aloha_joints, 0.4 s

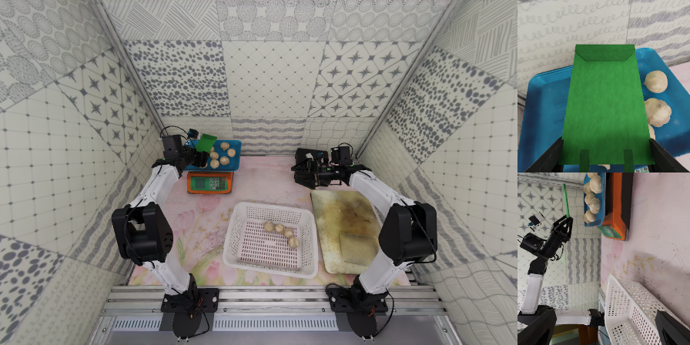R joints 7 104 82 -28 -64 37, 413 -104 221, 18 92 -33, 3 -34 -94, 92. L joints 7 105 90 -19 15 18, 536 331 228, 82 -17 -55, -26 -96 -9, 73. Camera -46 60 799, 63 0 -77, 0 -100 0
[0.126, 1.833, 1.571, -0.338, 0.268, 0.317, 0.78, 0.114, 1.808, 1.435, -0.482, -1.116, 0.652, 0.99]

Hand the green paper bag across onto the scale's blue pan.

[0.270, 2.050, 1.714, -0.276, 0.330, 0.274, 0.72, 0.100, 1.823, 1.438, -0.463, -1.129, 0.632, 1.00]
